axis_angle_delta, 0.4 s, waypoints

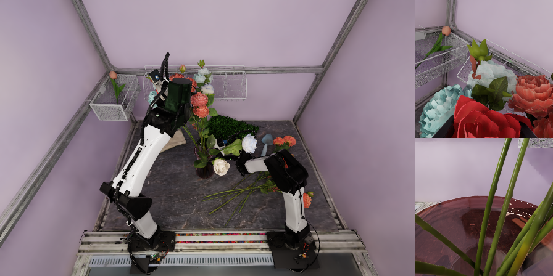R 348 73 168, -4 100 0, 100 4 -2, 67. L 434 221 481, 87 46 -19, 50 -82 28, 49. Camera -120 59 880, 63 0 -78, -1 -100 0

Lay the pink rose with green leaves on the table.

right position: 0.0 0.0 0.0; gripper: 6.3
left position: -5.2 14.4 9.8; rotation: -0.76 -0.58 -0.29 23.1; gripper: 4.4
